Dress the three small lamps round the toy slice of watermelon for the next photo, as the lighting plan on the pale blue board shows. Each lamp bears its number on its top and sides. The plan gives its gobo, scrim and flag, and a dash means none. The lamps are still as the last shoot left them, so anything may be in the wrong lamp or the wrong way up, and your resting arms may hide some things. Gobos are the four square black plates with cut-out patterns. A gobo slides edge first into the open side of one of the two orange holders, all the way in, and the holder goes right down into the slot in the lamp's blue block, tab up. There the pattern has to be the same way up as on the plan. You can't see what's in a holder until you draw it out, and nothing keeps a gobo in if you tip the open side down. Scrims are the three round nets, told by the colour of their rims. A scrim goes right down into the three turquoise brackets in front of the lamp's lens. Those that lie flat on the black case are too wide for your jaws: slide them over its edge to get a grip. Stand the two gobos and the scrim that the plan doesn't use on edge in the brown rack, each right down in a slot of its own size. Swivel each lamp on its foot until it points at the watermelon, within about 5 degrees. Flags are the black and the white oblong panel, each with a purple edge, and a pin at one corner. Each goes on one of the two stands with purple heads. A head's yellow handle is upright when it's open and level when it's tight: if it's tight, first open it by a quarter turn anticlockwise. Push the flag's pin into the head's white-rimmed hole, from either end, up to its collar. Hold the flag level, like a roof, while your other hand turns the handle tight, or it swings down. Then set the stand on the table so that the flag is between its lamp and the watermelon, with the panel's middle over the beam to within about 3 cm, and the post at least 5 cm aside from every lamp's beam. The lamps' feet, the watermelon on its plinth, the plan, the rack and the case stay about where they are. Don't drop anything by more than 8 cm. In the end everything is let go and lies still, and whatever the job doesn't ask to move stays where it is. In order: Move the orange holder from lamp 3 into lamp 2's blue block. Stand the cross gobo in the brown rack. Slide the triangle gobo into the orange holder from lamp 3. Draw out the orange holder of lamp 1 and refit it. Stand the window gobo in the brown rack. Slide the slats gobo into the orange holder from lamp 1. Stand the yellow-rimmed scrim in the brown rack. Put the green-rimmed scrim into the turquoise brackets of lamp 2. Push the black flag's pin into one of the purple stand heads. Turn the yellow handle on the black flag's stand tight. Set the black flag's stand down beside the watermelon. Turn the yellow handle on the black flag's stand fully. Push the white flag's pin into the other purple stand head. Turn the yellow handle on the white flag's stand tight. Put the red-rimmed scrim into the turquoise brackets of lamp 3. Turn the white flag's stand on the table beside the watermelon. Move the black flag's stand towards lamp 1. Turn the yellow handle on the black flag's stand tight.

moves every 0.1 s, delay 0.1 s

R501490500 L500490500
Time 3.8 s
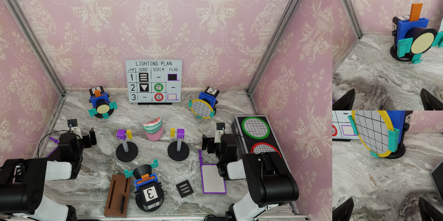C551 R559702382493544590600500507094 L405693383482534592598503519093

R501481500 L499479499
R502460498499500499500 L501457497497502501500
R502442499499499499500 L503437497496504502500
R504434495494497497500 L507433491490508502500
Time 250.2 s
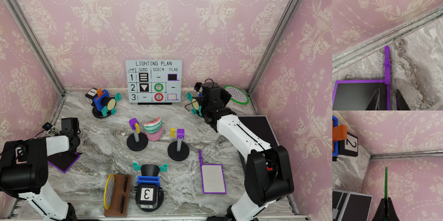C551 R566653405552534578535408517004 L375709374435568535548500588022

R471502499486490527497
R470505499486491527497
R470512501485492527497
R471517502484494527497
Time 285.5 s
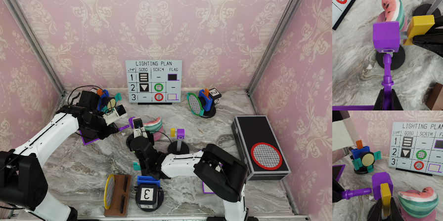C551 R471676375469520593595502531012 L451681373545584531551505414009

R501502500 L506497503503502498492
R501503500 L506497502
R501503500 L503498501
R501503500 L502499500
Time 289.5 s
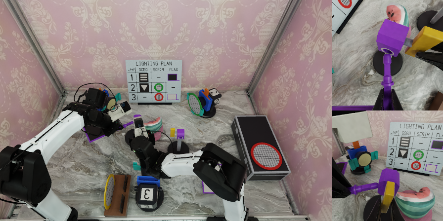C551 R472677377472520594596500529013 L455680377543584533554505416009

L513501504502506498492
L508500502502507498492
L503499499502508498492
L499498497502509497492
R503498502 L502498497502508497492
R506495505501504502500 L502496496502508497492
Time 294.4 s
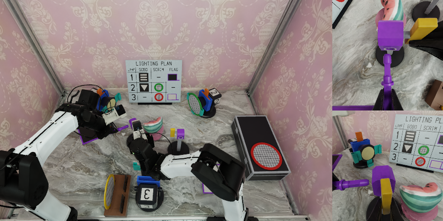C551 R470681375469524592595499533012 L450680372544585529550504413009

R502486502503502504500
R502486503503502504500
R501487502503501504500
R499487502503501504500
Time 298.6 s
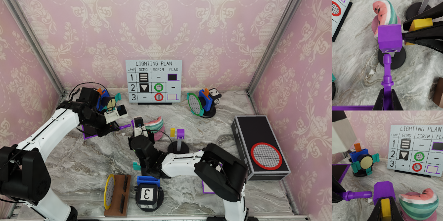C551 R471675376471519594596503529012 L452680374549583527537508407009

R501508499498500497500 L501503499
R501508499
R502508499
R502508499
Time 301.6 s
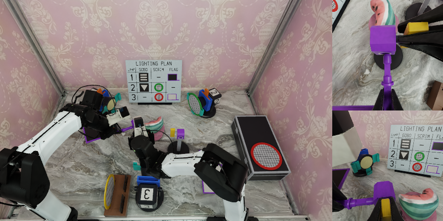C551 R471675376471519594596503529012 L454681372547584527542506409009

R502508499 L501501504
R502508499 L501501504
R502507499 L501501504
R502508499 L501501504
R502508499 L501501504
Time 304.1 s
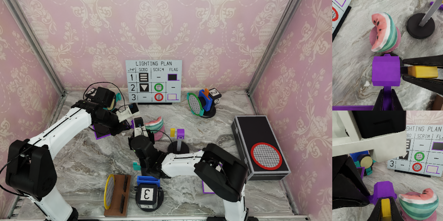C551 R471675376471519594596503529012 L463681377548583528543505410009

R502507499
R502508499
R502508499
R501507499
R502507499
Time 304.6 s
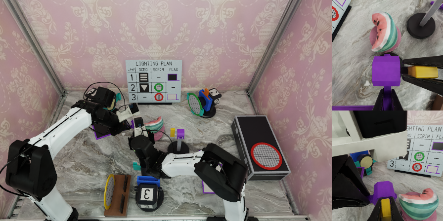C551 R471675376471519594596503529012 L463681377547584528543506410009

R501507499
R501507499
R502508499
R502507499
R502507499
R501507499
R502507499498501501500
R502507499497501504500
R502507499495503511500
R502508499493504516500
R501507499492504521500
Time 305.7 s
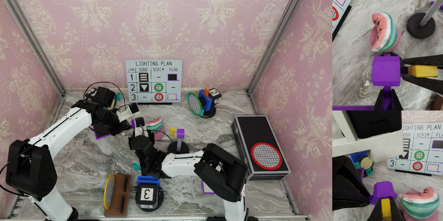C551 R472675376471519594596508528012 L463681377547584528543506410009

R501507499491505523500
R500507499490505524500
R500507499490505525500
R500507498490505526500
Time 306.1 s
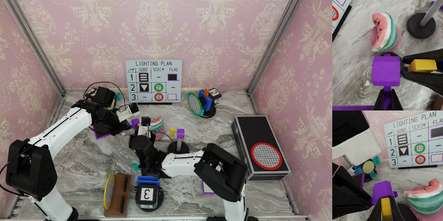C551 R472675377472519594593530522013 L463681377547584528543506410009

R499507498490504526500
R499506498491504526500
R498506498491504526500
R498505498491504526500
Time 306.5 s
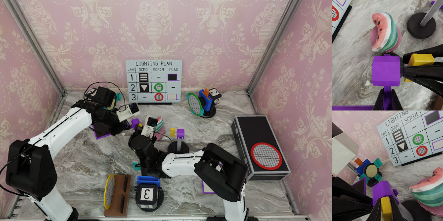C551 R473675377473519594584553514014 L463681377547584528543506410009

R497505498491504526500
R497505497491504526500
R497504497491503526500
R496504497491503526500
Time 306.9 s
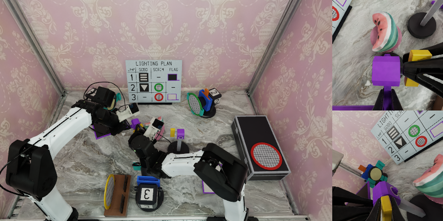C551 R473676377473519594569572505014 L463681377547584528543506410009

R496503497491503526500
R496502497491503527500
R495502497491503527500
R495501497491503527500
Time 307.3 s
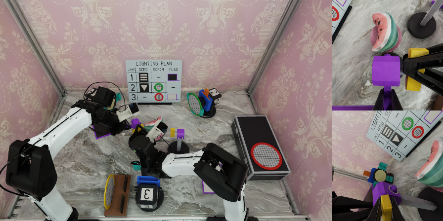C551 R473676377474520594550587495014 L463681377547584528543506410009

R495501497491503528500
R495500498492503528500
R495500498492503529500
R494499498492503528500
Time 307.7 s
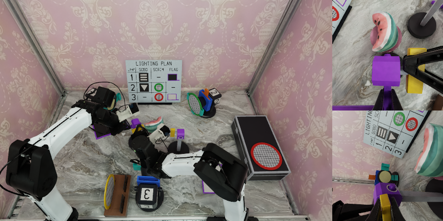C551 R474677377474521594528595487014 L463681377547584528543506410009

R494499498492503528500
R494498498493502525500
R494498497494501521500
R494497497496500515500
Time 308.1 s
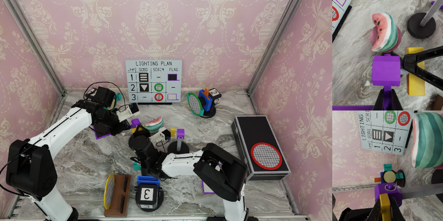C551 R474678377474521594507598480014 L463681377547584528543506410009

R494496498498499511500
R494496498499498507500
R494496497499498507500
R494496497499498507500
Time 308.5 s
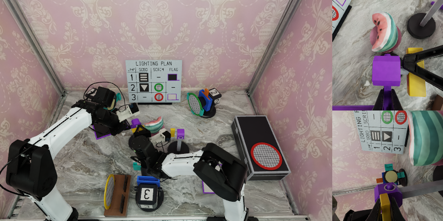C551 R474678377474521594501598478014 L463681377547584528543505410009

R494496497499498507500
R494496498499498507500
R494496498499498506500
R494496498499498505505
R494496498500498504500
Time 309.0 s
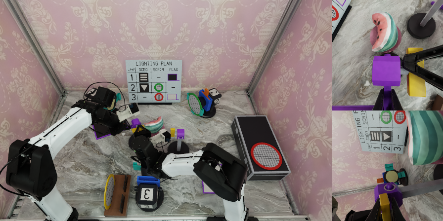C551 R474678377474521594498597477015 L463681377547584528543505410009

R494496498500498503500
R495497498500498503500
R495497498500498503500
R495497498500498503500
R495497498500498503500 L500500500500501500516
R495497498500498503500 L500500500500501500516
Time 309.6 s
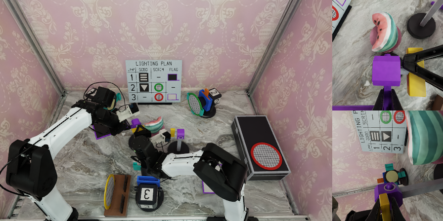C551 R474678377474521594498597477015 L463681377547584528543506410010

R495497498500498503500 L500500500500501500513
R495496498 L496502495
R495496498 L496502494497500501500
R496497498 L496502494497500501500
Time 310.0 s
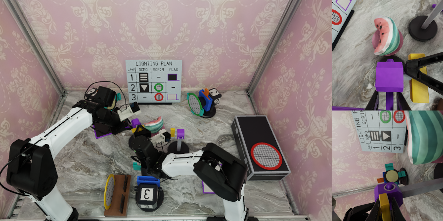C551 R474678377474522594497597477015 L464681379548582530543508410024

R496497498 L494492494497500501500
R496497498 L492482494497499501500
R496497499 L495468494497498501500
R496497499 L496459494496496501500
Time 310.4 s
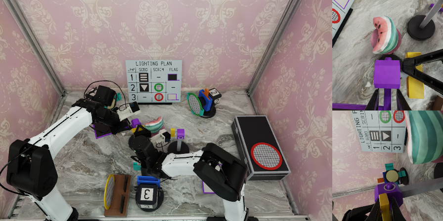C551 R474678377474522594497597477015 L464678378548583529543506410024

R496497499 L498464491492490503500
R496497499 L499475489488483505500
R496497499502498497514 L498490487484478506500
R497497499502497494500 L499498486483475506500
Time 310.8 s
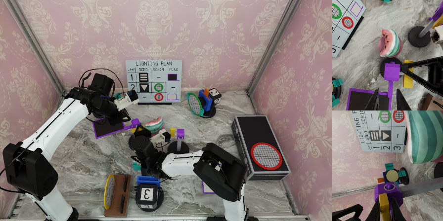C551 R473678376472522593495597476017 L464665379545584531551505414024

R502496499506499486506 L497500488484473507505
R515492506510504479500 L496498490486472507505
R526489498511508478500 L496497492488471507507
R531487486510509480500 L495498492489470506500
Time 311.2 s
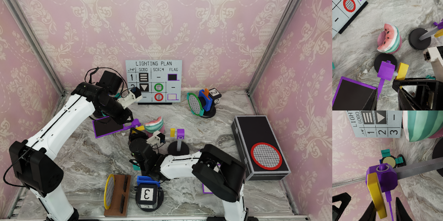C551 R466679372460523589497596473026 L466663377534589529569497427029

R541475488509510478500 L495499492491471506506
R550459498509512475500 L495500493493472506500
R553450514511515478500 L494500494495477506500
R558445520512514475500 L494500495496477505500
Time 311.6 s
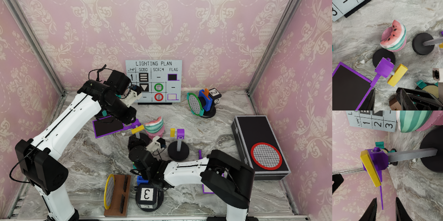C551 R467678362456529585510596472026 L468663375523593529584496446035

R563449524511514471500 L494500496497476506500
R557458525511514474500 L494499497498481505500
R550459524512513477500 L494499497498485504500
R553459521512511475500 L494500497499483504507
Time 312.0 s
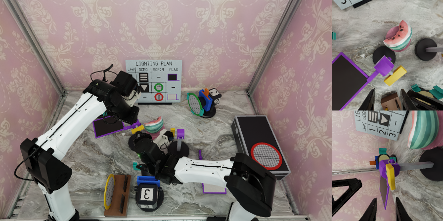C551 R475671362459534585522594473026 L468663375516594531593497462035

R563455520511510470500 L495500497499479505507
R559452522512511475500 L497500497500483505500
R549454521513511480500 L495500497500487504500
R552462518512509476500 L493501497501483505500
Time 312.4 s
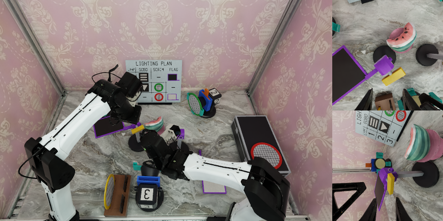C551 R482666363462540583536589473026 L469663374510594532597498476042

R564466516510508470500 L494500497502478505500
R561462517512509474500 L496500497501482505500
R550461517513510480500 L494500498501487504500
R552467515512507477500 L492500499502484504507
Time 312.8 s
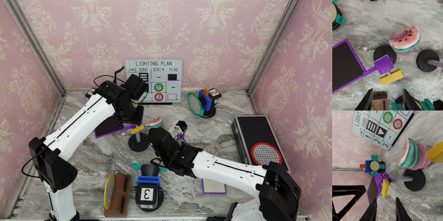C551 R490665363466547582548583473026 L470663374504594534599500490042

R562471513510506472500 L494501499504479505507
R573471511510504468500 L497502499506475505508
R577473508509503466500 L498504499507473504505
R576485505507500463500 L496505501509472504500
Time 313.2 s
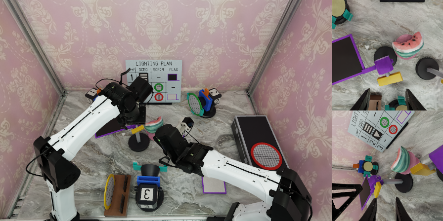C551 R499663362469552579560575474026 L472664374497593537600501507051

R575496502505499461500 L494506503510471503500
R573506500504497461500 L493511507510474503500
R571512498503496461500 L493517509510477503500
R558505502505498467500 L491514508507484504500
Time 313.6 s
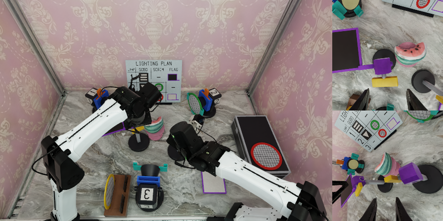C551 R512666359474562574577560477026 L473666375488590542595499530052

R554506503505497469500 L491509506505490504500
R554509503505496469500 L492502504504494504500
R553506505506498471500 L492501501503496504500
R552508504505497471500 L491501500502497505500
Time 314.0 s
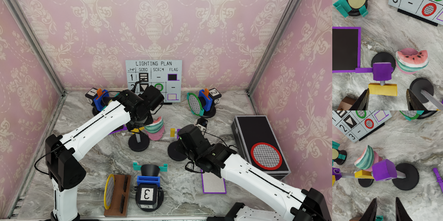C551 R520674356479571567587544480026 L473668376485588544592497538052

R550511505505495472500 L491502499501498505500
R549512505505496473500 L492501499501498505500
R548516505504495473500 L494500498500499504500
R546517505504493474500 L496500498
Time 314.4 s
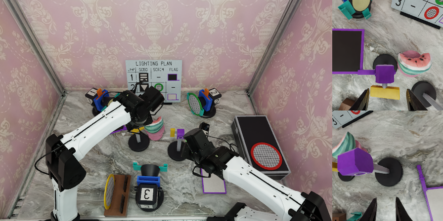C551 R527684353483578560593532484026 L472669377481587546592499540052

R547519506504493474500 L497501497
R544520507505492475500 L499501498
R539516510507492477500
R536513513508493479500
